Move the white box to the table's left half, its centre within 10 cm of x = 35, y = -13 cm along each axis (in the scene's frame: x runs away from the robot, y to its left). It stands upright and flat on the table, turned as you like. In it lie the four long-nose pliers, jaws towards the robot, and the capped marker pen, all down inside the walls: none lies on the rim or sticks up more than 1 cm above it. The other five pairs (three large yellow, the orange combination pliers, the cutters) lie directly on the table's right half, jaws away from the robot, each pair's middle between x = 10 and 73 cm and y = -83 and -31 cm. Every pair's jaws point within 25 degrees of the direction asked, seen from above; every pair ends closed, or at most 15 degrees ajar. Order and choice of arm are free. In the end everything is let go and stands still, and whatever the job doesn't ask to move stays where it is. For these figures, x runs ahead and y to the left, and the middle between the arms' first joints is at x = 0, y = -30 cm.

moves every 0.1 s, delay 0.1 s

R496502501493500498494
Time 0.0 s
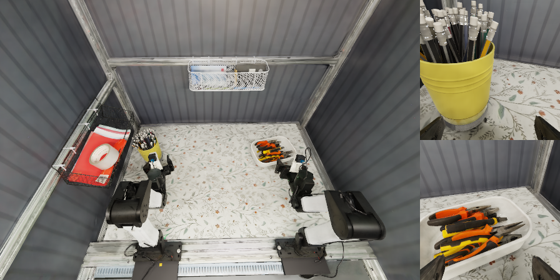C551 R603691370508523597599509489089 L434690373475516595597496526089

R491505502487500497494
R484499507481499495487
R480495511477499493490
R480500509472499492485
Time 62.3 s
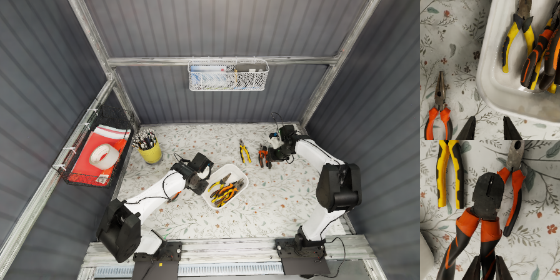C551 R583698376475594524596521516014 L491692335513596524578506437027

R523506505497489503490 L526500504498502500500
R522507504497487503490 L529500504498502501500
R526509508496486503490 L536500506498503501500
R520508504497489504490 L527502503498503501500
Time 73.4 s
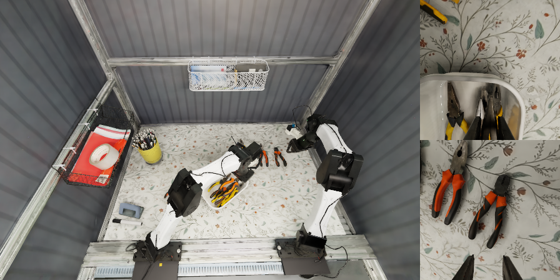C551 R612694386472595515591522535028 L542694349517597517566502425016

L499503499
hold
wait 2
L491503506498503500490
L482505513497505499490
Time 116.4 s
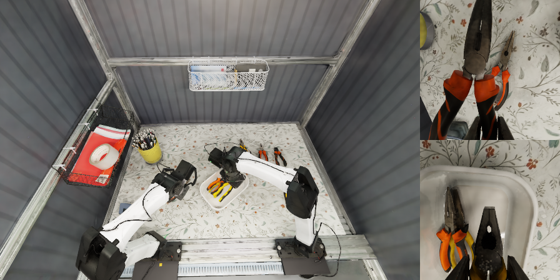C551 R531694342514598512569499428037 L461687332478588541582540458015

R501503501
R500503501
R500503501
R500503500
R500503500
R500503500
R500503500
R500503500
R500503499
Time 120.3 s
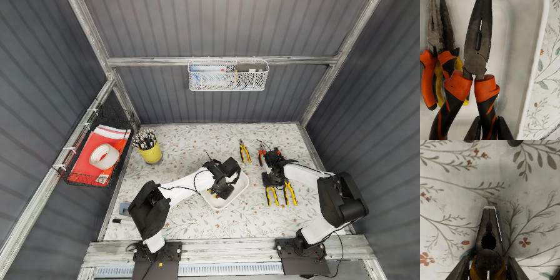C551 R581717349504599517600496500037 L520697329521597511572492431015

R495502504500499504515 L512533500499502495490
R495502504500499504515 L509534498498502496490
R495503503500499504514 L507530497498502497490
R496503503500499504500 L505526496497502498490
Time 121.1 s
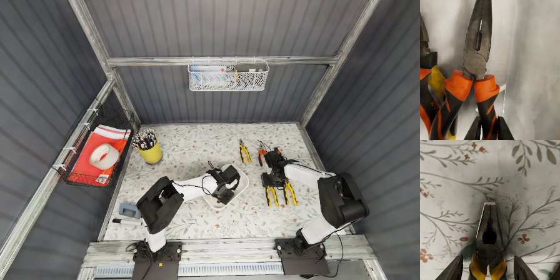C551 R581715347504599514600496500051 L521712328522597510571491430016

R496451499501499503500 L504505497498502498508
R496453498500499503500 L502506495497502499500
R496456495499499503500 L500507493496502500500
R496463496499499502500 L499507493496502500500
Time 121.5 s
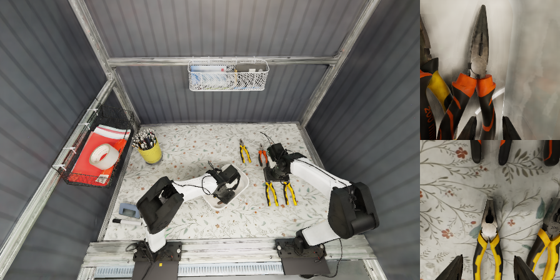C551 R581701349503598519600497500051 L522711329523597511571491430025

R496476495499499502500 L495494490494502502500
R497488494498499502500 L491481488493501504500
R497496494497499502500 L492465490494501504500
R496496497499499503500 L495451495497502501500
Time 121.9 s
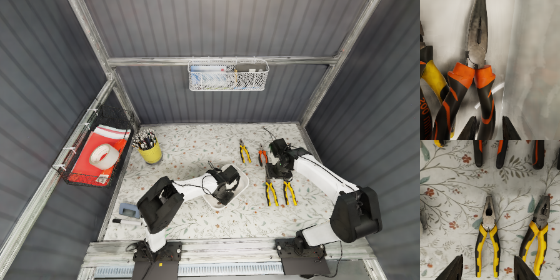C551 R581694349503598518600497500051 L520711327520598506571490430025

R495496500500499503500 L496443497
R495495501500499503500 L482451501501503498504
R496495502 L468464507503504498500
R497496502 L463477508503504499500
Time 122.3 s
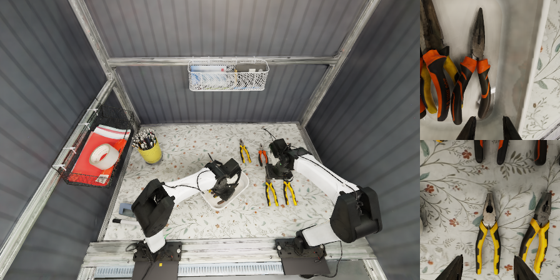C551 R581694348502599517600498500051 L519698328521598507570490430027

R498498501 L458488506502504501506
L458493503502505502506
L455494503502505502500
L454493504502505502505
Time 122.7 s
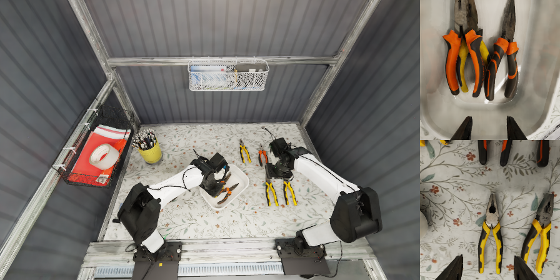C551 R580693348501599517600499501051 L503696332518598509571493430033

L455492505502505501505
L456494504502506501500
L455495503502505502506
L456495503502505501505
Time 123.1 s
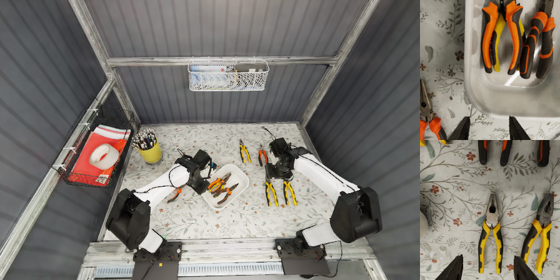C551 R580693348501599517600499501051 L488696335516598510571496430040

L457494503502505501500
L457494503502504501505
L460494502501504501505
L465495501501504501500
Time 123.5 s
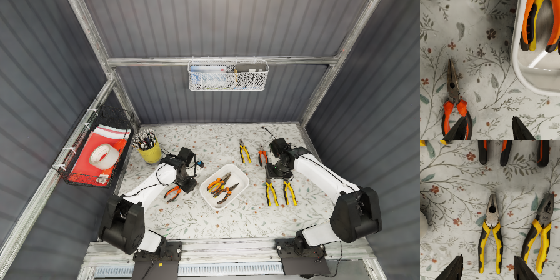C551 R580693348501599517600499501051 L475696337513598512572499430046

L472495500501505500500
L478495499501505500500
L483494498501504499500
L487494498501503499500
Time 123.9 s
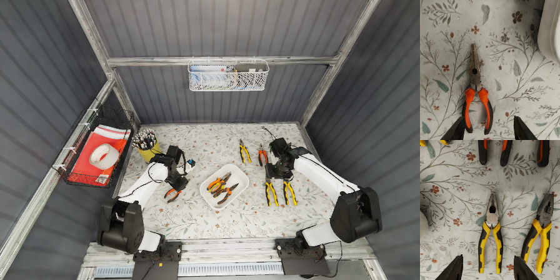C551 R580693348501599517600499501051 L464696340511599513572501430047

L489494497
L491494497
L492494497501501498500
L493494497
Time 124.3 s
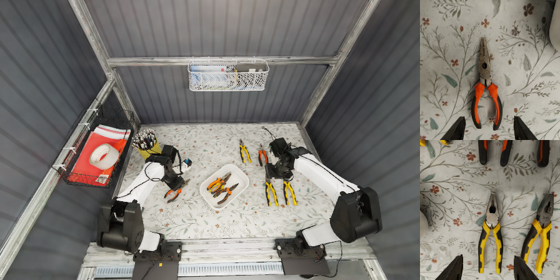C551 R580693348501599517600499501051 L461696340510599513571502430047

L493494497
L495494497
L498494496
L501494496
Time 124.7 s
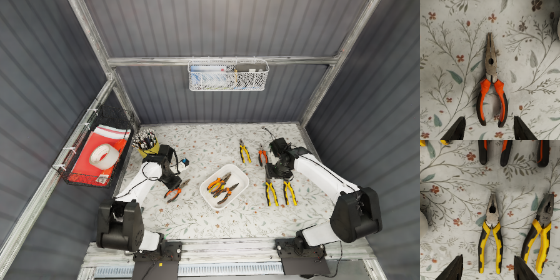C551 R580693348501599517600499501051 L458696341510599514572502431047

L502494495
L502494496
L501494496
L501495496
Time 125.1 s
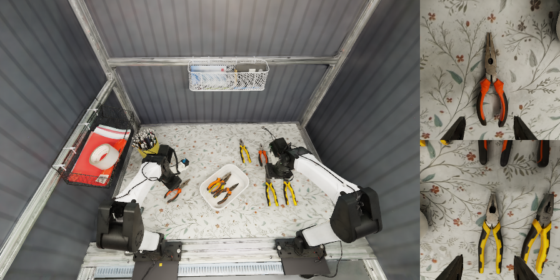C551 R580693348501599517600499501051 L458695340511598514571502430047

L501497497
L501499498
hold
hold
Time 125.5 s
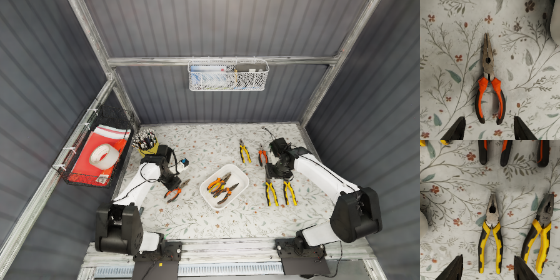C551 R580693348501599517600499501051 L458695339513598514571501429047

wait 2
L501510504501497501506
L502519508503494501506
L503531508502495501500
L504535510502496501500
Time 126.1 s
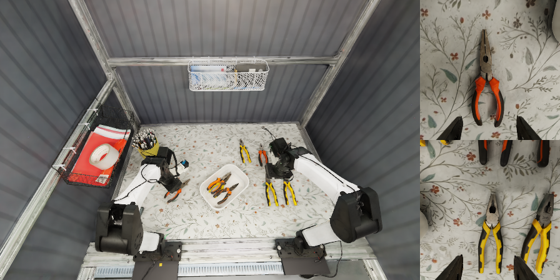C551 R580693348501599517600499501051 L458698338513598513572500431053

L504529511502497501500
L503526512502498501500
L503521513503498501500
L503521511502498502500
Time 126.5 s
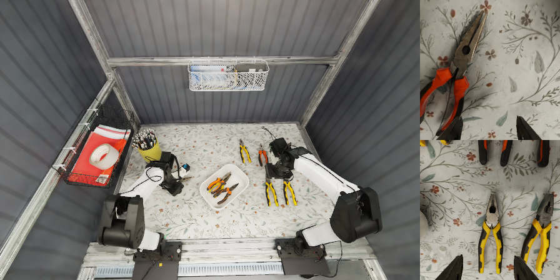C551 R580693348500599517600499501051 L459708339513598513573500432053

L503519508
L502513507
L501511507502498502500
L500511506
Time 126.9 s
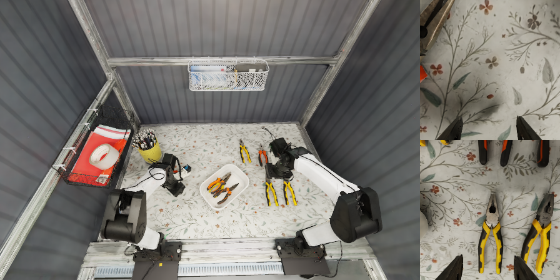C551 R580693348500599517600499501051 L460711340513598514573500432053

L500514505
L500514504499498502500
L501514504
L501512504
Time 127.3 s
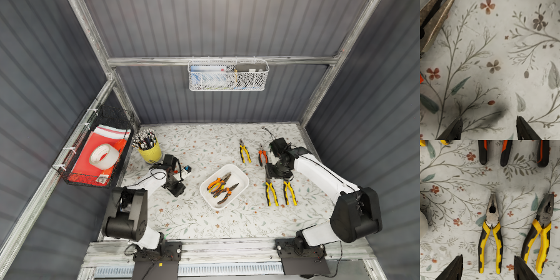C551 R580693348500599517600499501051 L460714340513598514573500432053

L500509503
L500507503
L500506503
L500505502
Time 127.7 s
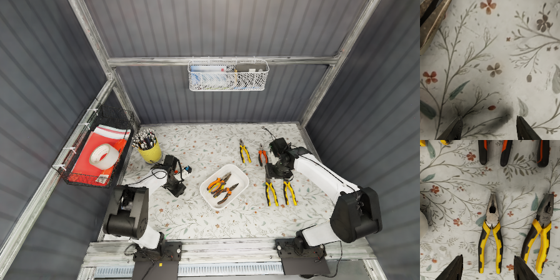C551 R580693348500599517600499501051 L461715341513598514573500432053

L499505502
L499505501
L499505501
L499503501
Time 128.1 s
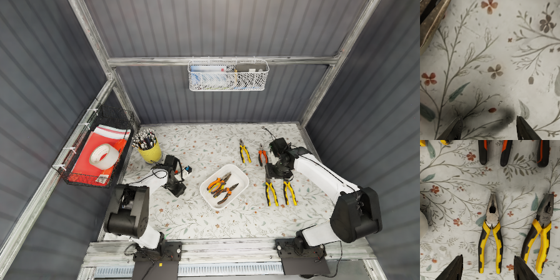C551 R580693348500599517600499501051 L461716341512598513574500432053

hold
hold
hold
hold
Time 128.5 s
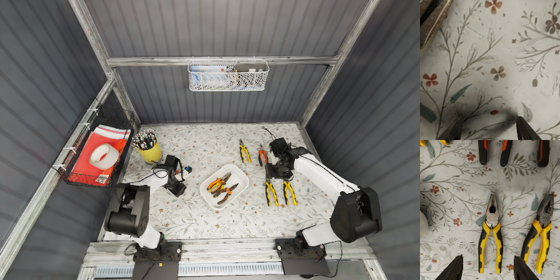C551 R580693348500599517600499501051 L460717341511598514574501433053

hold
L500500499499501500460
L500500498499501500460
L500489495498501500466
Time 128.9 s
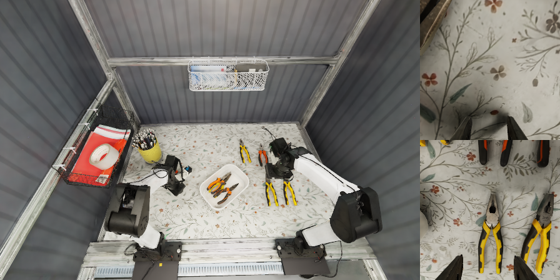C551 R580693348500599517600499501051 L460717341511598514574501433024

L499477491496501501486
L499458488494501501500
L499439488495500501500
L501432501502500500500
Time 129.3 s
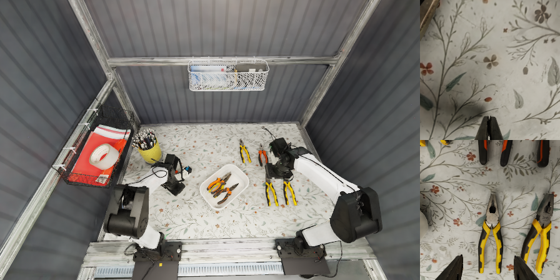C551 R580693348500599517600499501051 L460712339510599509574498433000

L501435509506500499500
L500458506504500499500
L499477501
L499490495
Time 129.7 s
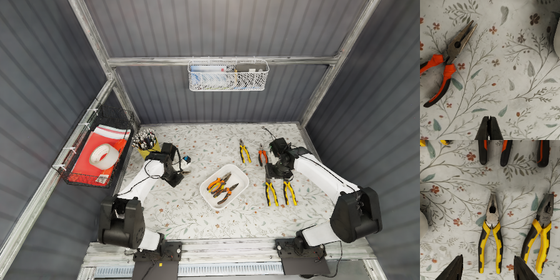C551 R580693348500599517600499501051 L461695343511598514574502433000

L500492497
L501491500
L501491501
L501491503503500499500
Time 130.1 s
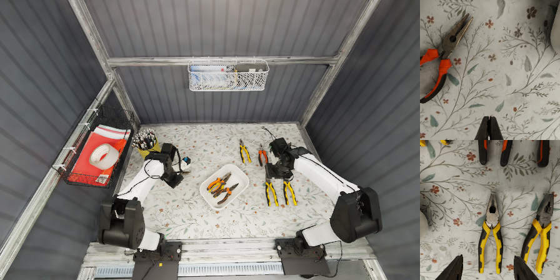C551 R580693348500599517600499501051 L461694341511599512574500433000

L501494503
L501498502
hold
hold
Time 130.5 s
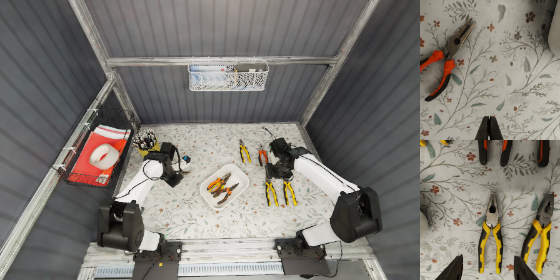C551 R580693348500599517600499501051 L461693342511598514574501433000

hold
L499501504500508500514
L497501509499515501508
L494502516499522501513
L490506521498525501507
L488509521497527501516
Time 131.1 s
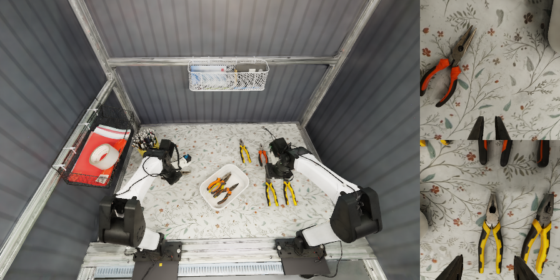C551 R580693348500599517600499501051 L460691346512598514565503424013

L488509521497528500511
L489508521497528500516
L490508520497527499511
L493508512497521499506
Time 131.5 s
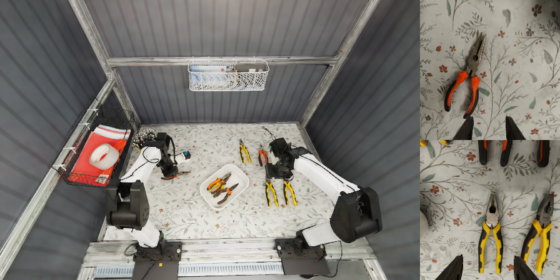C551 R580693348500599517600499501051 L456692355514598511545504411033

L494508508497519499511
L495508506496517498511
L495508508496516498506
L495509506496514498500
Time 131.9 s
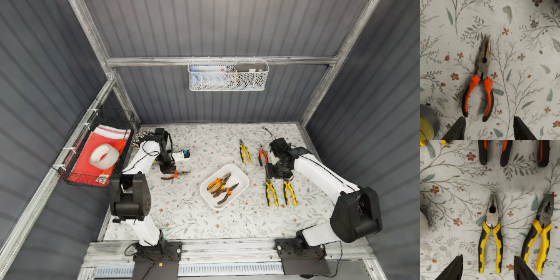C551 R580693348500599517600499501051 L454692360515598509528504404047

L496510503496512498508
L497509502496511498508
L497509503496509498500
L496509504496509498500
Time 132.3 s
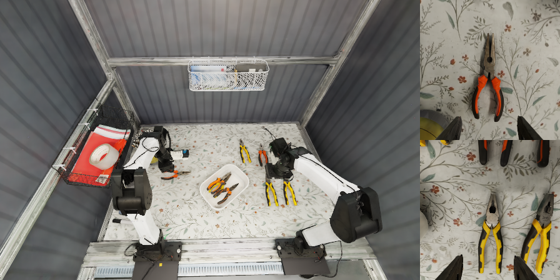C551 R580693348500599517600499501051 L452693363516598507518504402054

L496509502496508498500
L497509499496506498500
L499509496495504498500
L500509495495502499500
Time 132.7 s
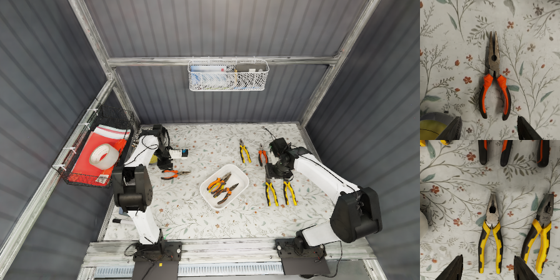C551 R580693348500599517600499501051 L451693365517598507511505401054

L500509496495501499500
L500510496495501499500
L500508496496501499500
L500505497
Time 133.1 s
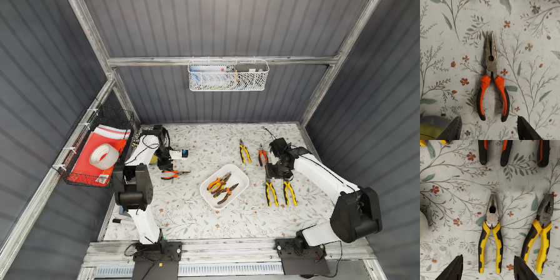C551 R580693348500599517600499501051 L451695364517598503510501400054

hold
hold
hold
L501510503501497499500
L502519505503494499500
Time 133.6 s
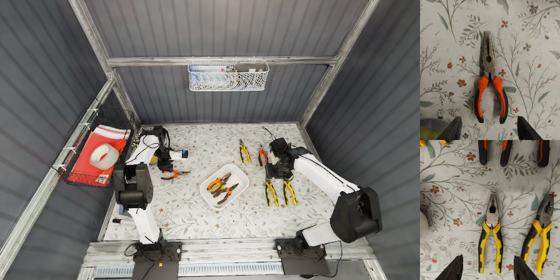C551 R580693348500599517600499501051 L451695364518598503509501400054

L505532503502494500500
L506538501501495500500
L506530504502496500500
L506527506502497500500
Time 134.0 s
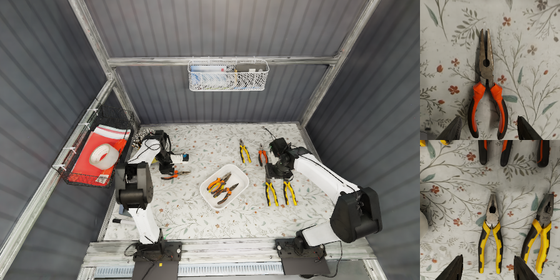C551 R580693348500599517600499501051 L452703363518598502513500401054

L507523506
L508522504
L508521502
L506515501
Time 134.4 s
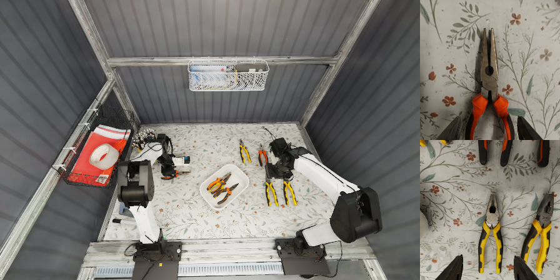C551 R580693348500599517600499501051 L453710364518598503514501401054

L505513501
L505512501
L506513500499499500500
L506515499
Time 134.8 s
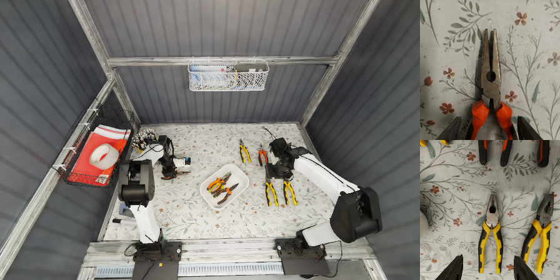C551 R580693348500599517600499501051 L453713364518598505514502401054

L506515498
L505512498
L505509498
L505507499
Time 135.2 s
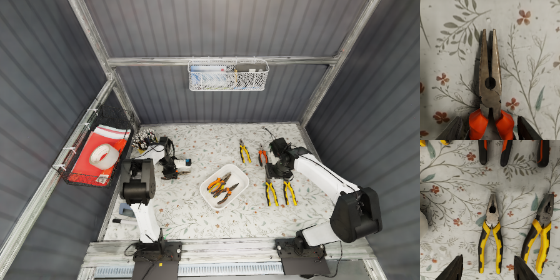C551 R580693348500599517600499501051 L453715364518598504514501401054

L505506498
L504506498
L504505497
L503504498
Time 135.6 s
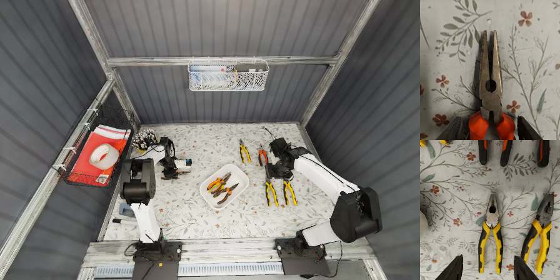C551 R580693348500599517600499501051 L454716364518598504514501401054

L502503499
hold
hold
hold
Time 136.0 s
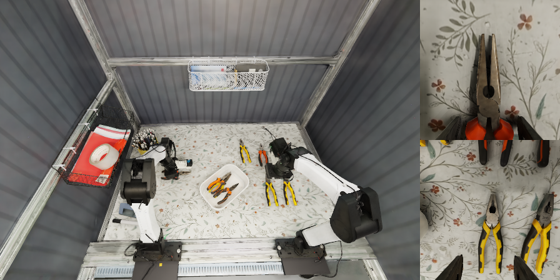C551 R580693348500599517600499501051 L455717364519598504515501401054

hold
L500500499500500501460
L500500498499500501460
L500488495498500501460
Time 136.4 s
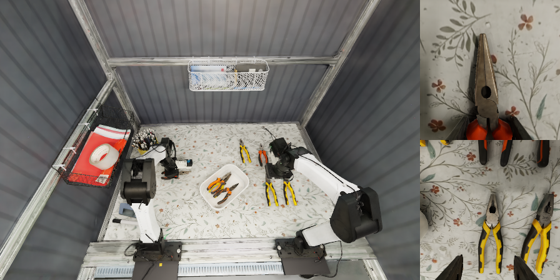C551 R580693348500599517600499501051 L455717364519598504515501401040

L500477492497500500460
L500457487494500500460
L499437485493500500490
L499426501502500500490
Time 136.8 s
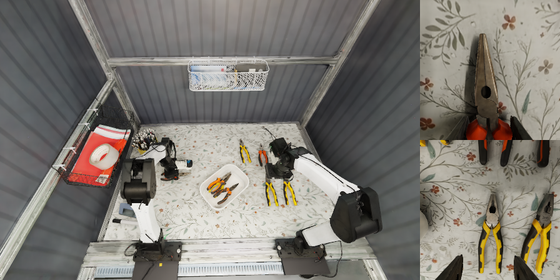C551 R580693348500599517600499501051 L455714361519598497515494401040

L499425512508500500490
L499445509508500500490
L499466503505500500490
L499480496
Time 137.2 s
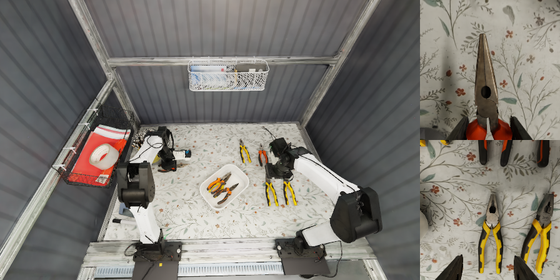C551 R580693348500599517600499501051 L455697365518598502515499401040

L500483497
L499483499503500500490
L499483501504500500490
L500484502504500500490
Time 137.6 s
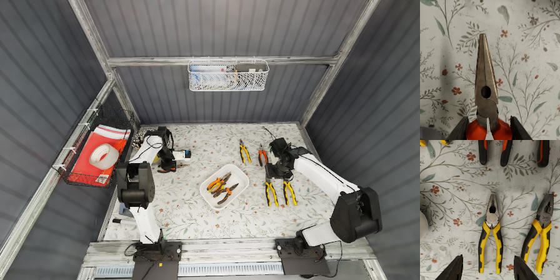C551 R580693348500599517600499501051 L455697363518598500515497401040

L500486503504500500490
L500492503
L500497502
L500501501
